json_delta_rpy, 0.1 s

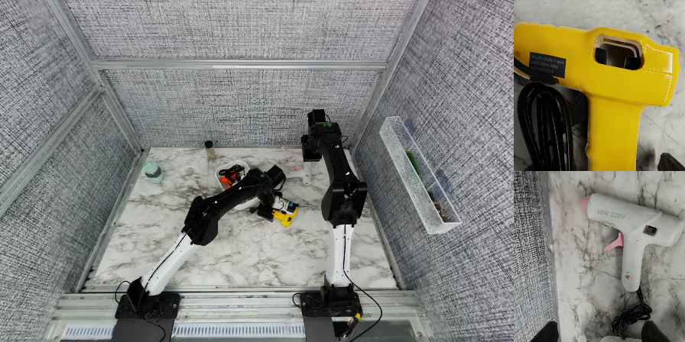R 535 -275 194, 45 2 -89, -89 -6 -46, 54. L 348 -136 26, -5 -32 -94, -91 41 -9, 75. Camera -126 -52 881, 63 -1 -77, -1 -100 0

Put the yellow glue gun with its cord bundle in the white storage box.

{"right": {"grip": 0.62}, "left": {"position": {"x": 0.3, "y": 0.0, "z": 0.5}, "rotation": {"roll": -0.1, "pitch": -0.1, "yaw": 0.0}, "grip": 0.86}}
